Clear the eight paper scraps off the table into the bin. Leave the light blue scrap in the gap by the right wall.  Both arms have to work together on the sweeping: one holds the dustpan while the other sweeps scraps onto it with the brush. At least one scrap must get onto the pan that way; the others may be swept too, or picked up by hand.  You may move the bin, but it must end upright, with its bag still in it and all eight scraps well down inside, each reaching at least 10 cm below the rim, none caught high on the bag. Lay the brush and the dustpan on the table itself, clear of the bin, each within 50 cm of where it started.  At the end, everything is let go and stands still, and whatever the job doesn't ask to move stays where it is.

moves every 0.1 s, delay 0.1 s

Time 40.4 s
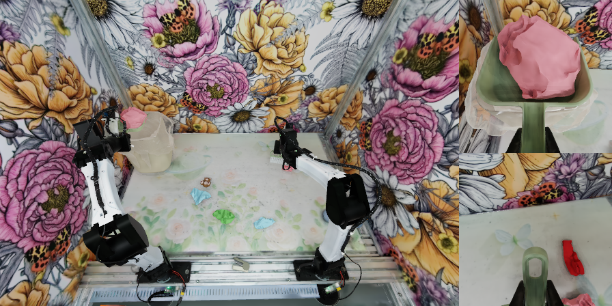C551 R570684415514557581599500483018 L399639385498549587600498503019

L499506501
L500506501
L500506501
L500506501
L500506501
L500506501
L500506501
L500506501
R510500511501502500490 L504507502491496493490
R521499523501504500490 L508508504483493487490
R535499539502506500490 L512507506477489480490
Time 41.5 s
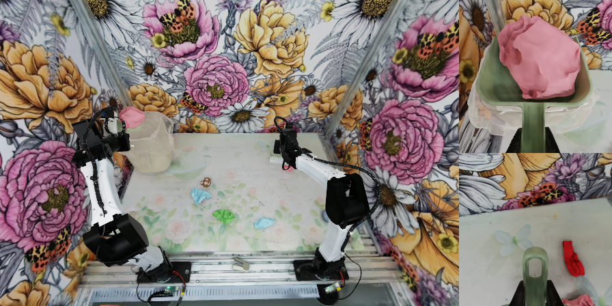C551 R570683417514556581598500483018 L398639386497551586600497506019

R549499549502508500490 L519508503473487474490
R554499554501508500490 L524510497475482469490
R552500554501507500490 L526512493477477466490
R548500553500506500490 L528511492483473464490
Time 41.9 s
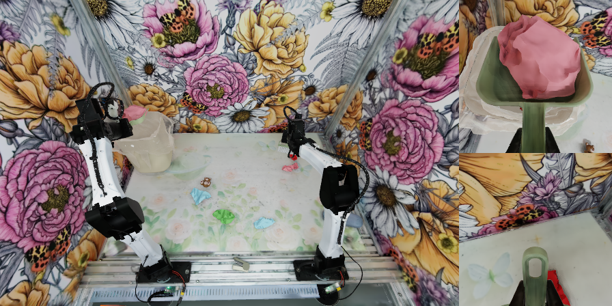C551 R586682434524553581596501471018 L402636392500564577596478518019

R546502551499506499490 L527505495488470464490
R540504543499505500490 L523503498492469464490
R534507535497504500490 L519500503495468465490
R520510516496501500490 L516501507496467465490
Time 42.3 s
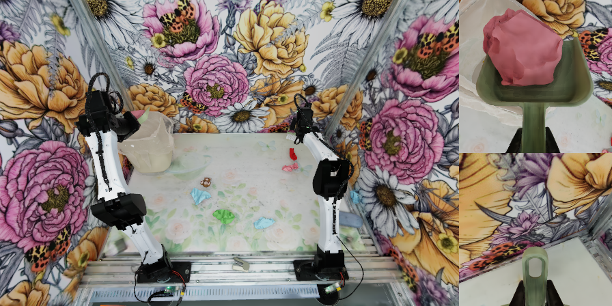C551 R602680452532549581593502462018 L409635393503569572576452543019

R508509505495499500490 L515501510497467466490
R500510495494498500490 L511502506497476475490
R498506497497498500490 L506504502496485484490
R498503499 L500503495498498500490
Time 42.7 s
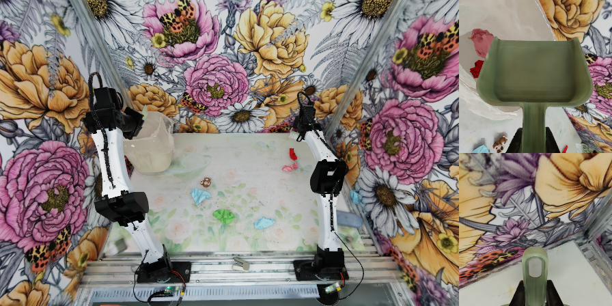C551 R606682455534551579592501460018 L413634397503568573546435560019

R499502500 L498504491498508512490
R498502500 L495505486499517523490
R498502500 L494496483502524531490
L496487482505528536490
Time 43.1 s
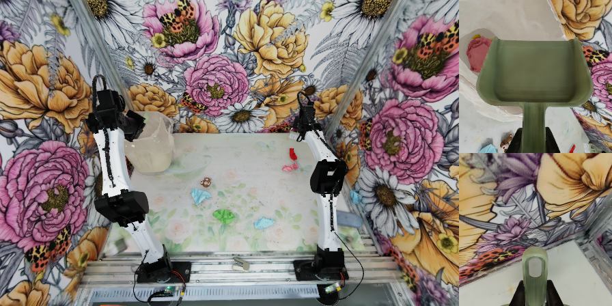C551 R605683455533552579592500461018 L413638396503572569555441559019

L495483482507530539490
L505487483507531539490
R500496500 L514491485507532538490
R501495501 L540494489508533533490
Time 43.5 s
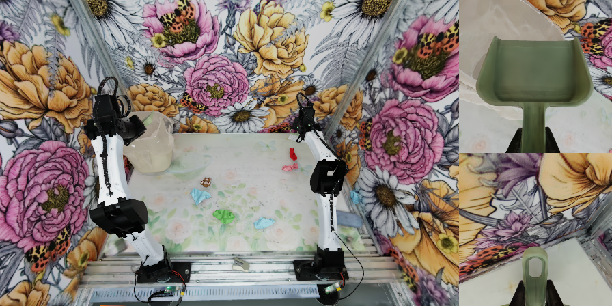C551 R605684455532553578592500462018 L413638390500570572585462537019

R501494501 L563494493509533528490
R501495500 L581496495509532522490
R501495500 L583497496510528518490
R501495500 L577503494509522515490
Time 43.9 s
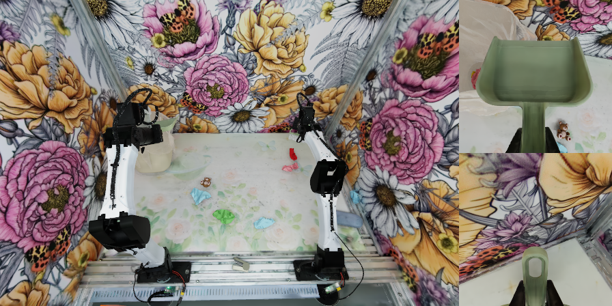C551 R605684455532553579592500462018 L434640387509567573599483503019

R500496500 L574509493508517512490
R501496500 L572513491507512509490
R501496500 L570515490507509507490
R500496500 L568518489506505505490
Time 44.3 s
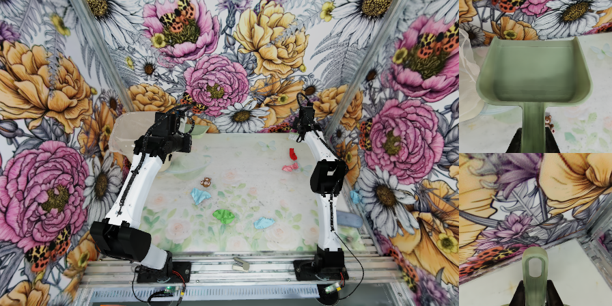C551 R605684455532553579592500462018 L462647384520567572597494478019

R500496500 L566519489506501502490
R501496500 L564521489506499500490
R500496500 L564523490505497499490
R500496500 L564528492504496499490
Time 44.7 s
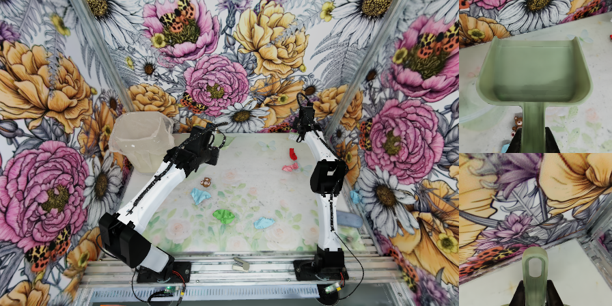C551 R605684455532553579592500462018 L487656378525566571595499468019

R500496500 L566533494503496499490
R500496500 L566537493502496499490
R501497500 L566536492502496499490
L566534491502496499490
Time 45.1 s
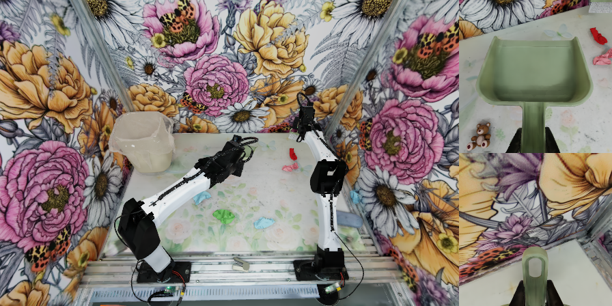C551 R605683455532552579592500462018 L511667373527566570593500464019

L567531491503497498490
L569525492504497497490
L571521493505497496490
L570523493504497496490
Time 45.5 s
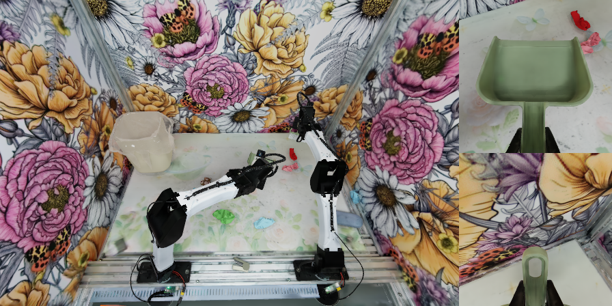C551 R605683455532552579593500462018 L535682368528567568592501461019

L567528492503498497490
L553534493502497499490
L542537495502496500490
L531540497502496500490
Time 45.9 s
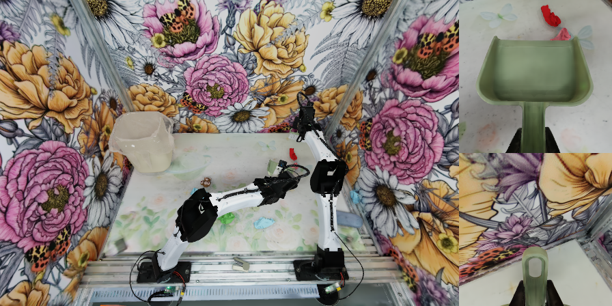C551 R605683455532552579593500462018 L557694364531566568591500458019

L526542498502495500490
L520541499501496500490
L516537500500496500490
L510521501501497500490
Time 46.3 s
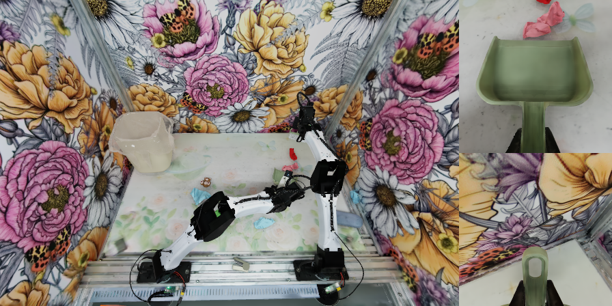C551 R605683455532552579592500462018 L565710363530568568591501459019

L506506502501497499490
L504496501502497499490
L502496500502498499490
hold
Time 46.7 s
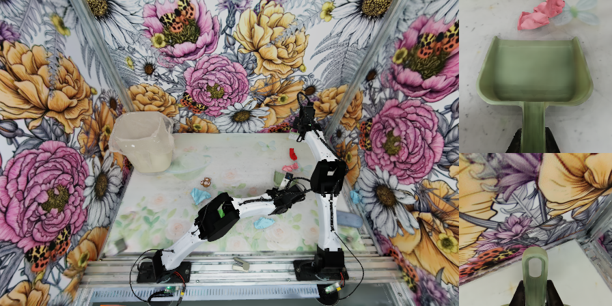C551 R605683455532552579592500462018 L567713363530567568592499460019

hold
hold
L499501499
L499502500
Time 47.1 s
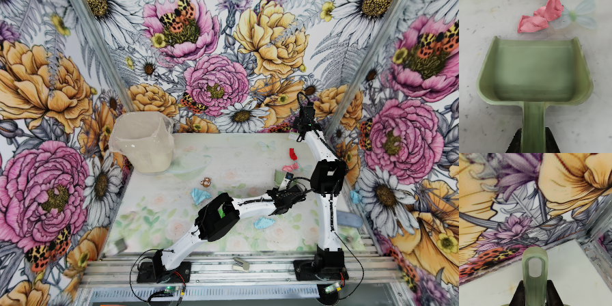C551 R605683455532552579592500462018 L567713363530566569592499461019

L498502500
L498502500
L499502500
L499502500
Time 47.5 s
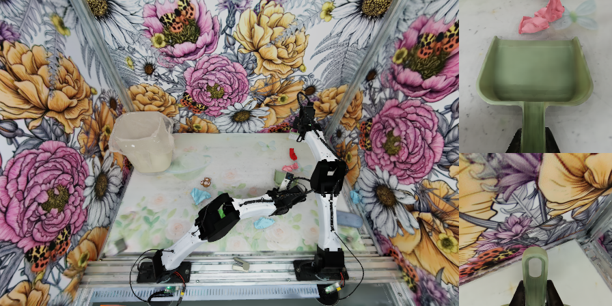C551 R605683455532552579592500462018 L567713363529566569592500462019

L499502500
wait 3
R501515501498500501490 L502504499
R503530502496500502490 L505509498
R504541502495500502490 L507512497
R504552502494500502490 L508513495
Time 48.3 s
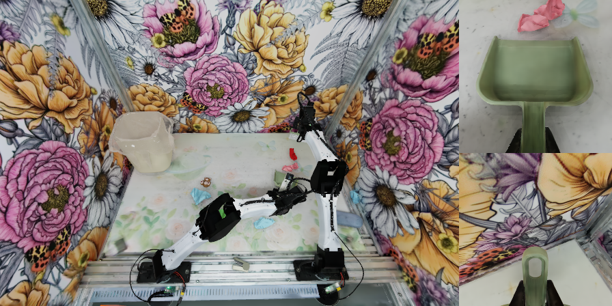C551 R606683455532552579592501462018 L567714363529566569592500462019

R500556498494500502490 L506508496
R495557493494499502490 L503507496
R490547483495499502490 L501506497
R486525476498499502490 L500506497
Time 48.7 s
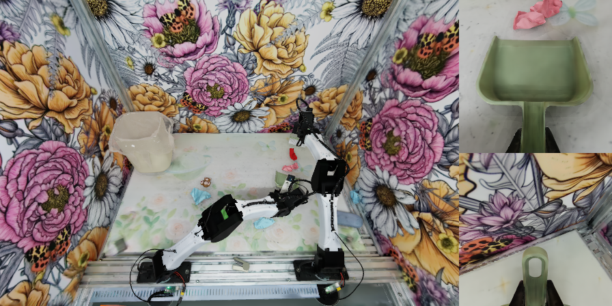C551 R607696453533557576592499461018 L569716363529566570593500462019

R482500469502499503490 L500506497
R479501463500499502490 L500506497
R475502461 L500506497
R475501461501500502490 L500506497
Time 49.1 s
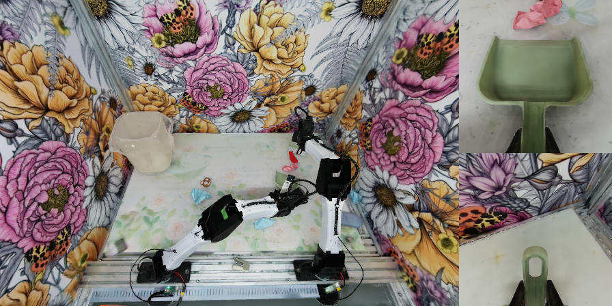C551 R605699442532560574592498462018 L569716363529565570593500462019

R477501461 L500505497
R480502461 L500505497
R482504459501502502490 L499505498
R482506458 L499505498
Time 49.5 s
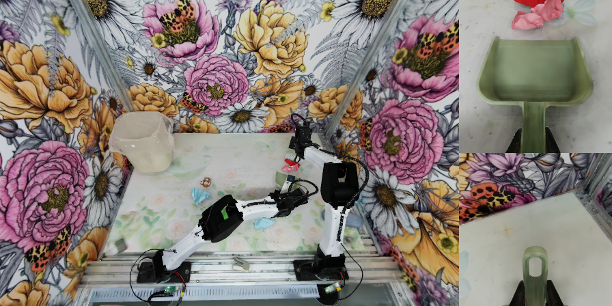C551 R598698429530560574593499463018 L569716363529565570593499462019

R483506461500502501490 L499505498
R483506462 L499504498
R484507464499502501490 L499504498
R485509463 L498504498
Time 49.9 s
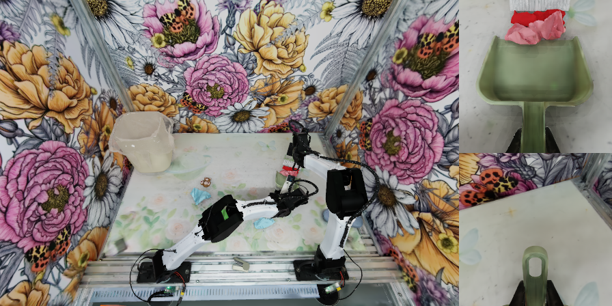C551 R592697417529561574593500463018 L569716363529565570593499462019

R486510462498502501490 L498504498
R486512461498502501490 L498504498
R491512472498503500490 L498504498
R495513483498503500490 L498504498
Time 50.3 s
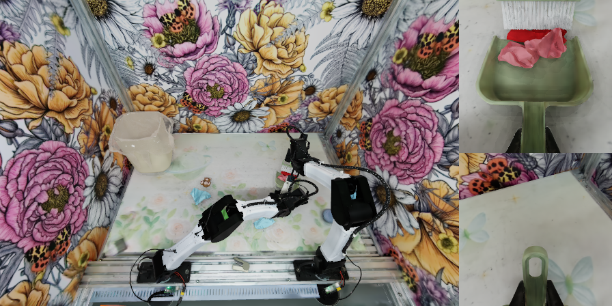C551 R588695407528561574593501464018 L569716363529565570593499462019

R505501503498503499490 L498504498
R512489517498502499490 L499504498
R515475529501502498490 L498503498
R517472537504501497490 L498503499
